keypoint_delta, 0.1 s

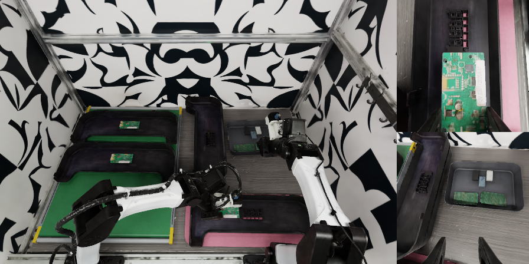R 252 694 480, -18 74 65, 98 9 16, 37. L 83 831 277, 49 87 -1, 0 0 -100, 46. Camera 911, 1 79 61, 100 -1 0

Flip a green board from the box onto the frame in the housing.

R500500500504500501495500499 L537507503501500506501500492
